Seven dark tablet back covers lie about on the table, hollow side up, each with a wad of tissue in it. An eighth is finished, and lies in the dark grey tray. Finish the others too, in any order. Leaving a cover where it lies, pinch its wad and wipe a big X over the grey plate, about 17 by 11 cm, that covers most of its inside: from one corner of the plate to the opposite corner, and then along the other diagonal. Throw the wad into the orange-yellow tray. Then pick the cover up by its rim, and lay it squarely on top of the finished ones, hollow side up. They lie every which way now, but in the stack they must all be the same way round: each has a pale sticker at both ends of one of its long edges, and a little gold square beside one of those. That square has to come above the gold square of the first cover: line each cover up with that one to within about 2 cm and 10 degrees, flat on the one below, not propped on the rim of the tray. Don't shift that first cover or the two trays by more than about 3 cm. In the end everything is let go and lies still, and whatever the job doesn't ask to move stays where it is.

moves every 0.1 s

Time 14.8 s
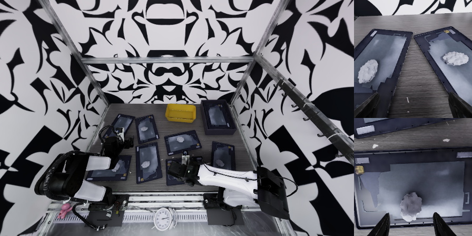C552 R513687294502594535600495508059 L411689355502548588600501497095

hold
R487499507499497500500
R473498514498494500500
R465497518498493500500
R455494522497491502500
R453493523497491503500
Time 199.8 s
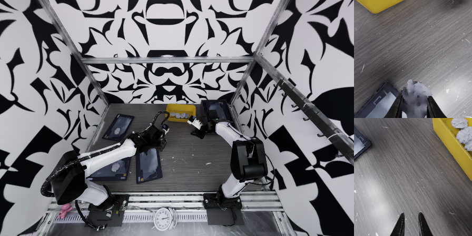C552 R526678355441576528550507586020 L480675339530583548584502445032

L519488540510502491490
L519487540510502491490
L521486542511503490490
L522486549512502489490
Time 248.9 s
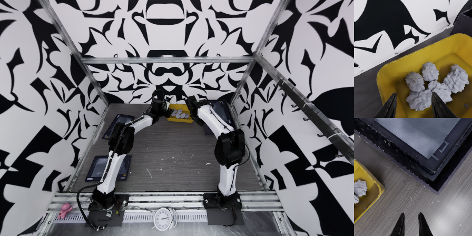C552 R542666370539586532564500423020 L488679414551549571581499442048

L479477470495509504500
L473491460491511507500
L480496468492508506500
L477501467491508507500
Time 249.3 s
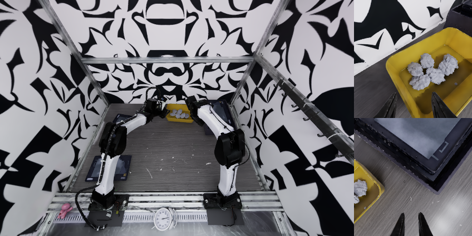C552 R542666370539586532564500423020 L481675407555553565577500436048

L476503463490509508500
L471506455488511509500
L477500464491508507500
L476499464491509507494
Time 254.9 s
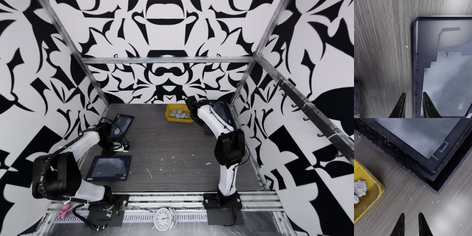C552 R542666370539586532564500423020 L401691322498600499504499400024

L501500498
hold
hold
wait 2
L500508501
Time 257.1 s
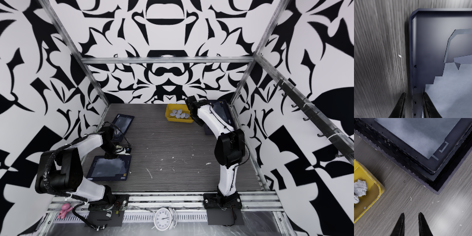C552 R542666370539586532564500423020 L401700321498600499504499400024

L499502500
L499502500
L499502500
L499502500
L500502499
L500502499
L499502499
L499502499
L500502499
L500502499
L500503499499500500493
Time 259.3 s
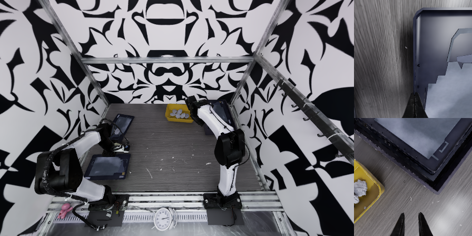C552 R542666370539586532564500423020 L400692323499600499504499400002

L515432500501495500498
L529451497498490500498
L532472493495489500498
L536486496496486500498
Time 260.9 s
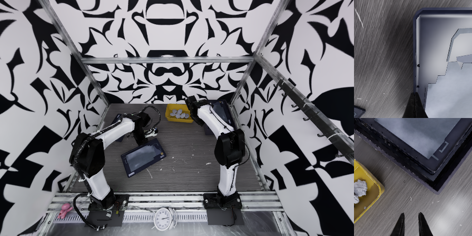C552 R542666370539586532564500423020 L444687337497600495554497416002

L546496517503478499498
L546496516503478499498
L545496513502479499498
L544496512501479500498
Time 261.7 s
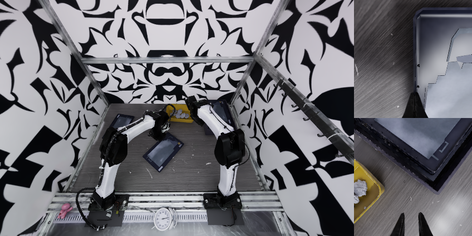C552 R542666370539586532564500423020 L469692348498600496579499439002

L522491504501489499498
L521492502501491499498
L518491500501492499498
L516490500501493499498
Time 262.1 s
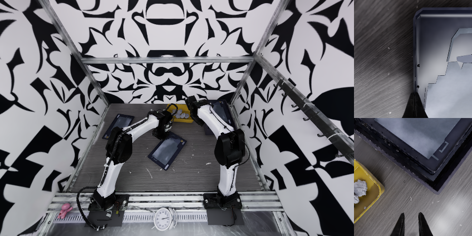C552 R542666370539586532564500423020 L474694350498600496584500446002

L515489500501494499498
L515489500501495499498
L514489499501496499498
L514489499501496499498
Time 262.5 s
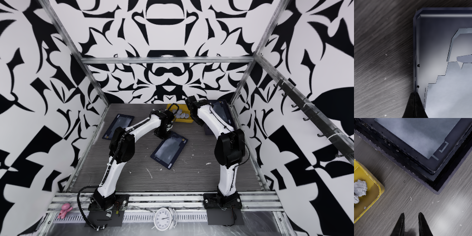C552 R542666370539586532564500423020 L477694351498600496586500449002

L512488498501497499498
L510488498
L508488497
L507487497
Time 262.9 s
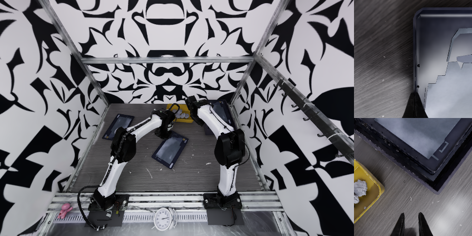C552 R542666370539586532564500423020 L478695351497600496587500451002

L507487497
L507487497
L507489498
L504491498
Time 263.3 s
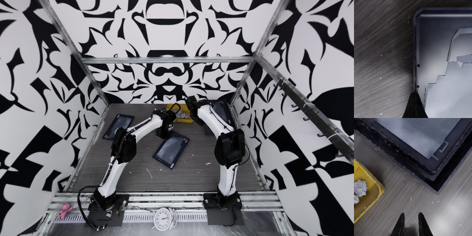C552 R542666370539586532564500423020 L479693350498600496587500451002

L502493500
L500495500
L500495501
L500495501
L500495501
L500495501
L500495501
L500495501
L500496501
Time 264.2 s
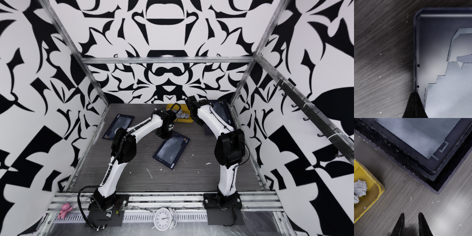C552 R542666370539586532564500423020 L479693350498600496587500451002

L500496501
hold
hold
hold
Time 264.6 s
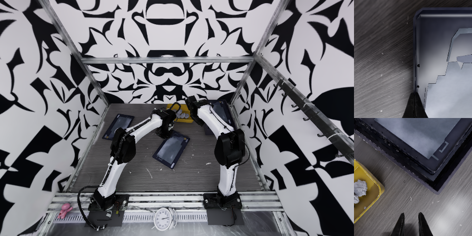C552 R542666370539586532564500423020 L480691350498600497587500451002

L500502500
hold
hold
L500502499
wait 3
L500508499
L500515499
L500518499
L501518501
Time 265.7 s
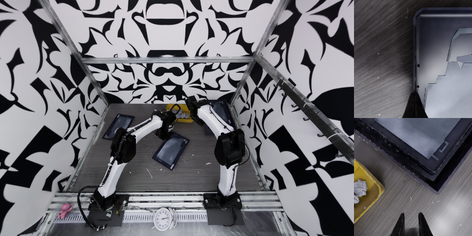C552 R542666370539586532564500423020 L479695349497600496587500451002

L502515503
L502514503
L502513502
L502512501
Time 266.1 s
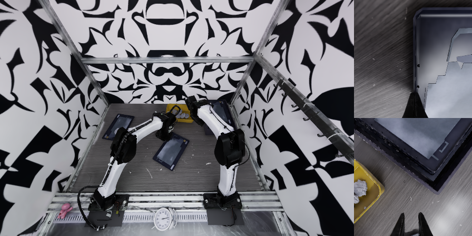C552 R542666370539586532564500423020 L479698350498600496587500451002

L501509501500500500519
L501507501500500500519
L500507501500500501515
L499506500
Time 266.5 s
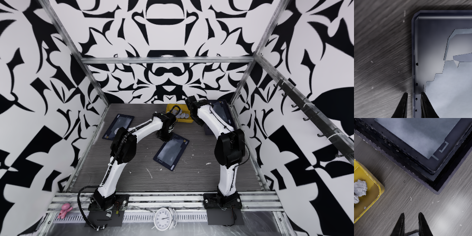C552 R542666370539586532564500423020 L480698350499600497587499451020

L499506500
L498506500
L498491500
L498476500
L499461501
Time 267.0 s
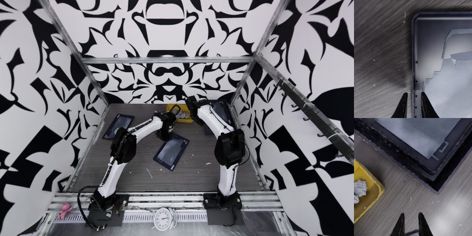C552 R542666370539586532564500423020 L480695350499600497587499451020

L499466501
L484472501501498500500
L469479500502496500500
L465477502504495499500
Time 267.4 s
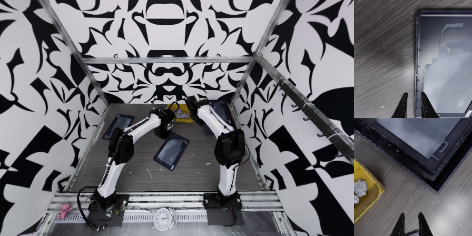C552 R542666370539586532564500423020 L476689349499600496588499453020

R488504495500498500500 L461475512508494496507
R475509490500496500500 L462479517512494495507
R465514486499494500500 L459487517512494495500
R473510489500496500500 L472492515510496497500
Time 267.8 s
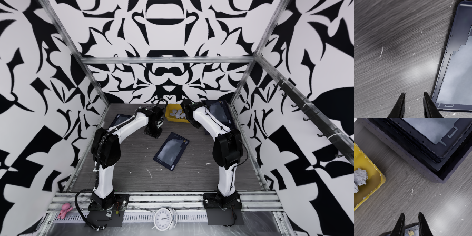C552 R534668367538587533568498427020 L462684351503600502592499461026

R475509491501497500500 L473491519511497496508
R475511491501497499500 L471491520512497496508
R470515487500496499500 L462491518513495496500
R476512490501497499500 L472489517511496497500
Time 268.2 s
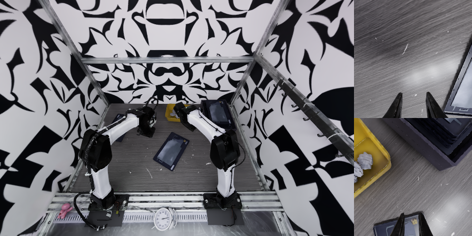C552 R525670363535587535572499431020 L451684353505599509594499467034

R476514491500498498500 L472488519512496497507
R476516491500498498500 L471489520513497497507
R470519489500497497500 L462491517513496497500
R477514491501497498500 L470490517511496497500
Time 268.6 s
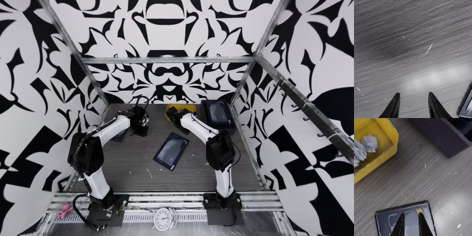C552 R517674360534587536575498434020 L443684355506599516596499471040

R476513491501497498500 L471488520512496497508
R476513491501498498500 L471489520513497497508
R471517489500497497500 L464490518513496497500
R477514492500498497500 L471489516511497498500
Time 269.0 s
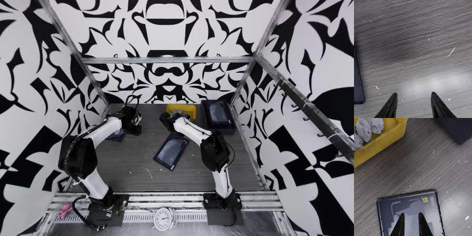C552 R506679355533587537579496439020 L429683358506597525598499479047

R474510493501497498500 L472487519513497498507
R474507494502497499500 L471488520514498498507
R469508492502497499500 L464489519514497497500
R476508492502497498500 L471488518512497498500
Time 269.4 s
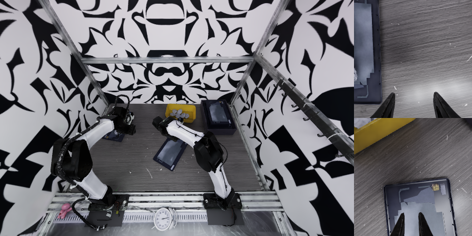C552 R498682352531587538581497442020 L420682360506595531599499484054

R476510491501497498500 L471486520513497498500
R476510491501497497500 L471486520514498498500
R472511492501497497500 L467487519514497498500
R477509493501497497500 L470487518513497499500
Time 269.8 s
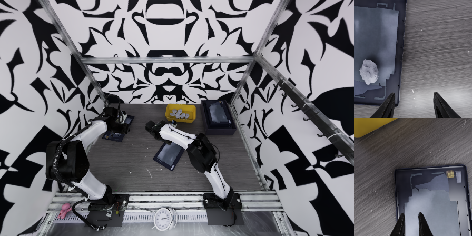C552 R487686348528587540585497447020 L408682363505592539600499491054

R482508492501498497500 L476486519513498499500
R488506494501499497500 L482486518512500500500
R489505496501499497500 L482486517512500500500
R490505495501499497500 L482486515511499500500
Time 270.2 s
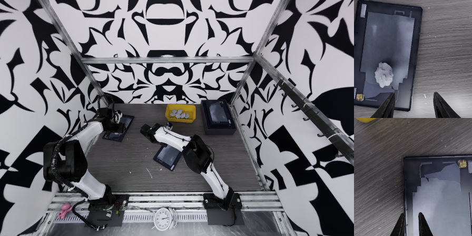C552 R481688346527587541586497449020 L401681366504590544600499494054

R492505495500499497500 L485487514510500500500
R494504496500499497500 L489486513509500500500
R495503498501499497500 L490487513509501500500
R496504498501500497500 L490487513509500500500
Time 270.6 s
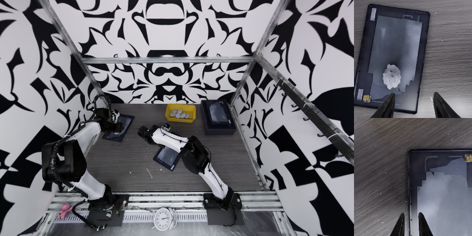C552 R478689345527587542587497451020 L398681367503588547600499496054

R496504497500500497500 L490488512509500500500
R496504497500500496500 L490488512508500500500
R499503498500500496500 L493488511508501501500
R501502499501500497500 L495488511507501501500
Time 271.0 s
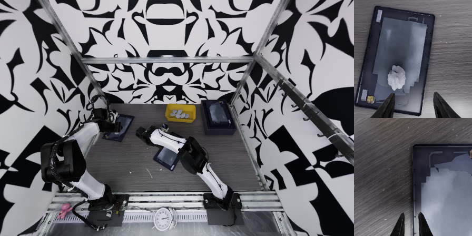C552 R475690344527587542587496452020 L395681367503587549600498498054

R504501499501500497500 L497488511507502501500
R504501500501500497500 L498488510506501500500
R504501500501500497500 L498489510506501500500
R505501500501500497500 L497489510506501501500
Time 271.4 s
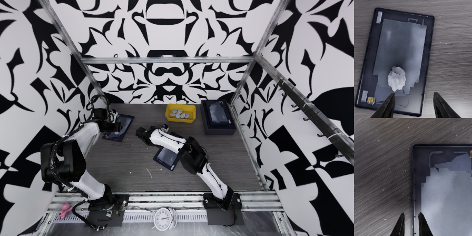C552 R475690344527587542588496452020 L395680368503587550600498497054

R504501500 L498489509506501501500
R504502499 L498491507505501501500
R503502498 L499493505503501500500
R503502498 L499495503
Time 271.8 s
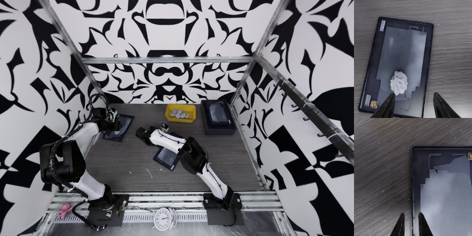C552 R476690344528586543587496452020 L395678370503584553600499496054

R502502498 L500498501
R501502499 L500498501
L500498501
hold
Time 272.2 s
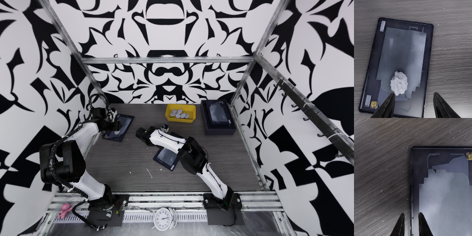C552 R476690344529586543587495452020 L395678370503584554600499496054

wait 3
L501502498
L501502498
L501502499
L501502499
hold
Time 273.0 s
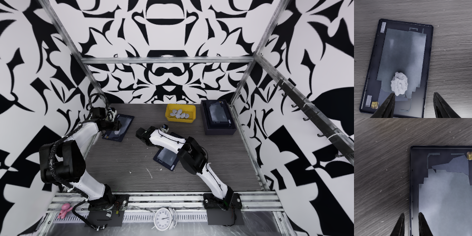C552 R476690344529586542587494452020 L395677370503584554600499496054

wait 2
R499508499
R497514498
R496518498
R494518498
R494514500
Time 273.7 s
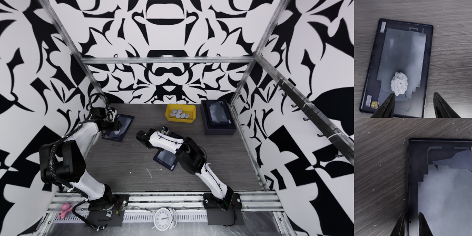C552 R476695343530586541587492452020 L395677370503584554600499496054

R494511501
R494509502
R494509501
R495510500
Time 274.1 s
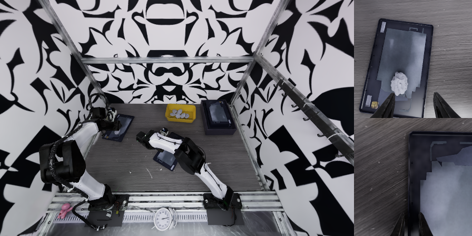C552 R476698342530586542587493452020 L395677370503584554600499496054

R496509500
R496506501
R497503502
R497502502
R497503501
R497503501
R498503501
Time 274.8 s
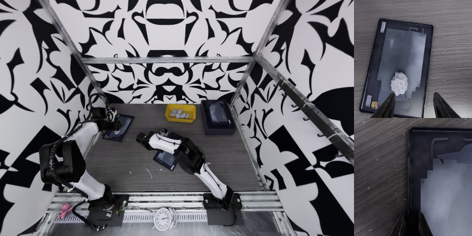C552 R475700342530586542587493452020 L395677370503584554600499496054

R498502501
R498503501
R498502501
R498502501
R498502501
R498502501
R498502501
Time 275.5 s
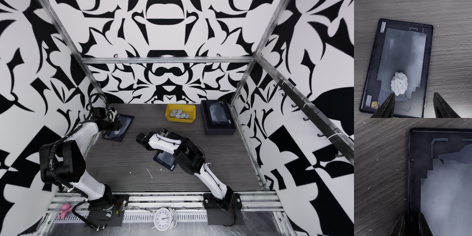C552 R475700342530585543587493452020 L395677370503584554600499496054

R498502501499501501480
R498502501499501501480
R497502501499500502492
R500503499
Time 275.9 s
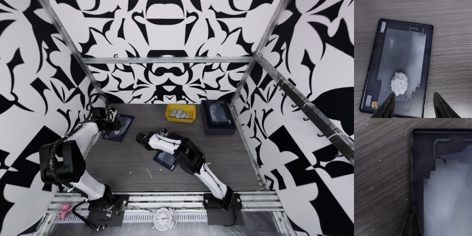C552 R475699342530585543587494452002 L395677370503584554600499496054

R500503499
R499503499
R499479498
R499456498
R501434500
R508416503
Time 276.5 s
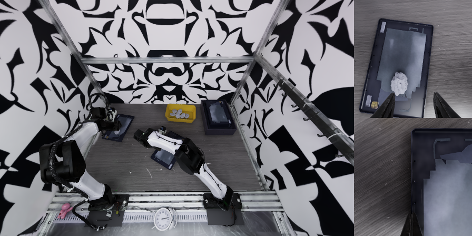C552 R471694343526587542587497451002 L395677370503584554600499496054

R516432500501499496499
R522455496500499493499
R524475494499499491499
R521477497500499493499
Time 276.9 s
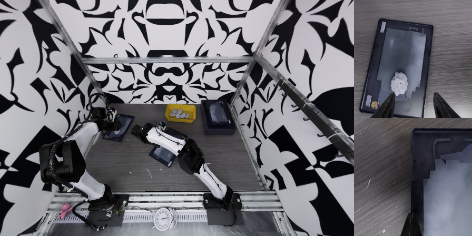C552 R471683343525588541588497452002 L395677370503584554600499496054

R517476499501499495499
R515476500502499496499
R513476501503499497499
R509477502504500498499
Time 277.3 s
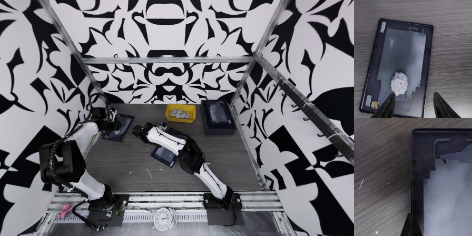C552 R474682342528587539588493453002 L395677370503584554600499496054

R506479503504500500499
R503485503504500500499
R501492503
R499498502
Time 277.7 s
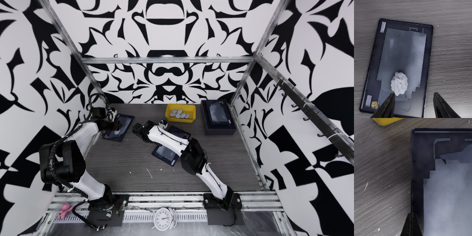C552 R475677343529586542588494453002 L395677370503584554600499496054

R498501501
R498502501
R498502500
R498502500
R498502500
R498502500
R498502500
R498502500
R498502500
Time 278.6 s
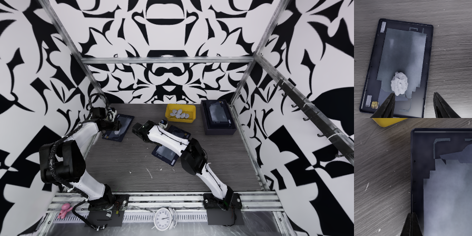C552 R475677343529586543588494453002 L395677370503584554600499496054

R499502500
R511495508499498500499
R522489515499496500499
R533484521499495500499
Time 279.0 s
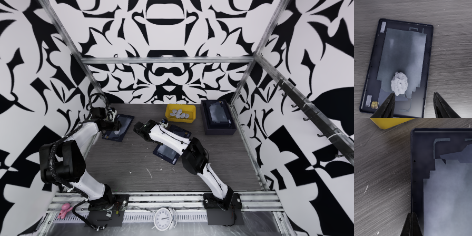C552 R477677344528586543589494454002 L395677370503584554600499496054

R528483517499495500499
R525483518500494501499
R524487517499492501499
R529490518498490500499
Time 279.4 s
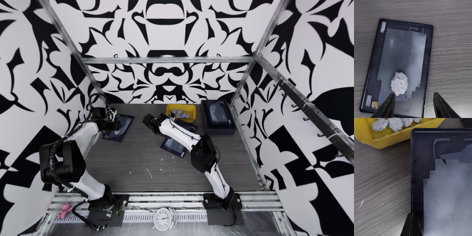C552 R489671352528585545590493457002 L395677370503584554600499496054

R521492514498492501499
R523490518499492502499
R523489518499491502499
R527490519498490502499
